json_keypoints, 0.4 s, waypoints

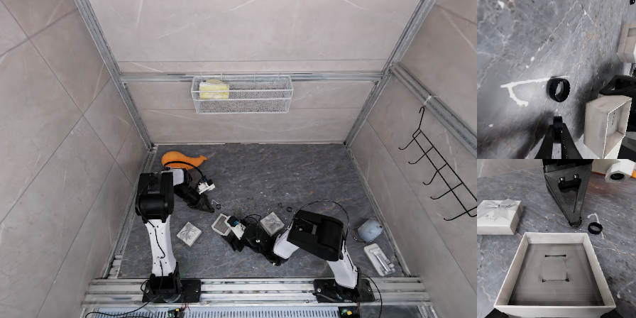R 223 109 19, 51 74 -44, 82 -57 0, 69. L 319 199 18, -23 -69 -68, -40 -57 72, 8. Camera -122 67 901, 64 0 -76, 0 -100 0
{"right": {"points": [162.0, 20.0, 71.0, 186.7, 134.0, 18.6, 259.7, 83.7, 18.5]}, "left": {"points": [346.6, 282.7, 100.2, 313.3, 191.3, 28.5, 324.4, 207.4, 8.3]}}

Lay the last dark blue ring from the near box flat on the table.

{"right": {"points": [162.0, 19.9, 70.9, 188.0, 133.3, 18.8, 258.5, 84.7, 18.7]}, "left": {"points": [341.7, 280.1, 98.5, 306.6, 188.6, 28.2, 315.5, 201.9, 10.5]}}
